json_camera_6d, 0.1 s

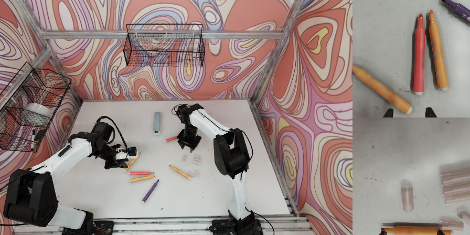R 54 157 910, -8 74 66, 87 37 -32, 44. L -232 209 842, 46 53 71, 4 79 -61, 27. Camera 878, 0 -63 -77
{"right": {"position": [0.054, 0.157, 0.910], "rotation": [0.485, -0.554, 0.677, 0.871, 0.373, -0.319], "gripper": 0.044}, "left": {"position": [-0.232, 0.209, 0.842], "rotation": [0.887, -0.314, -0.339, 0.045, 0.789, -0.613], "gripper": 0.027}}

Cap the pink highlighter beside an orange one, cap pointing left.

{"right": {"position": [0.054, 0.157, 0.910], "rotation": [0.484, -0.553, 0.678, 0.872, 0.372, -0.319], "gripper": 0.043}, "left": {"position": [-0.225, 0.219, 0.840], "rotation": [0.869, -0.333, -0.367, 0.021, 0.764, -0.644], "gripper": 0.027}}
